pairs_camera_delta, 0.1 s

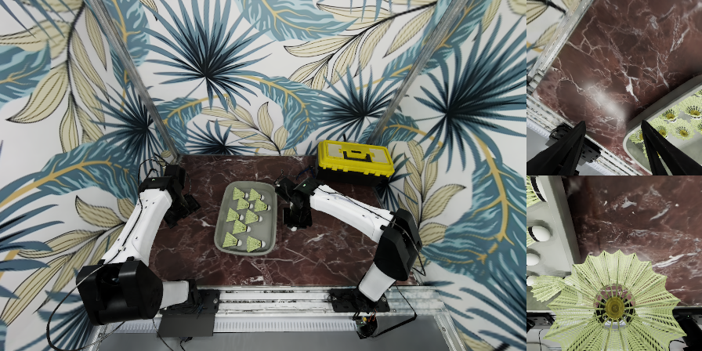R 121 206 710, -4 67 75, 100 8 -2, 26. L -299 158 685, -13 52 84, 71 -55 45, 74. Camera 798, 2 -62 -78

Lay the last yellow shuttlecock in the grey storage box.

R: position x=-16 y=-4 z=+2 rotation rx=+0.6 ry=-8.3 rz=-13.7 grip=-14 | L: position x=+0 y=+0 z=+0 rotation rx=-0.1 ry=+0.0 rz=-0.1 grip=+1
